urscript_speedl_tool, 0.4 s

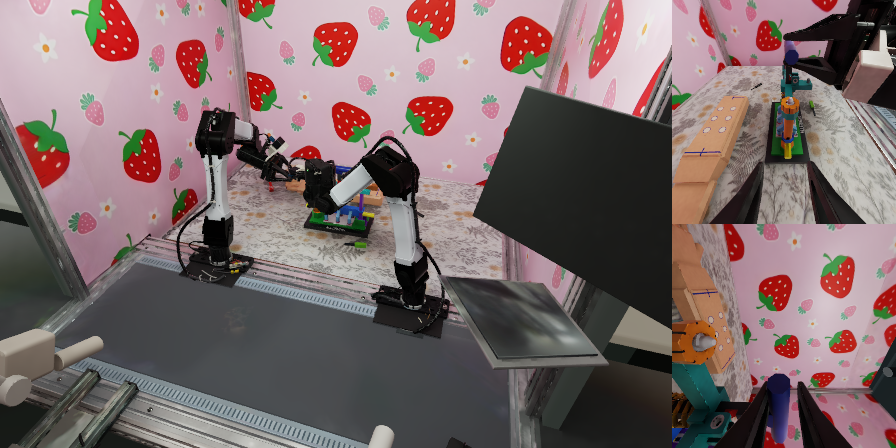R -15 640 1234, 29 -1 96, 0 -100 -1, 29. L -156 701 1289, 90 34 -27, -29 0 -96, 44. Camera 872, 0 58 82, 100 0 0

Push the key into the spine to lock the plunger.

speedl(in_tool([0.002, -0.017, -0.073, 0.11, 0.20, -0.28]), a=5) # right
rq_move(172) # right
speedl(in_tool([-0.099, 0.046, 0.043, 0.35, -0.02, -0.05]), a=5) # left
rq_move(135) # left
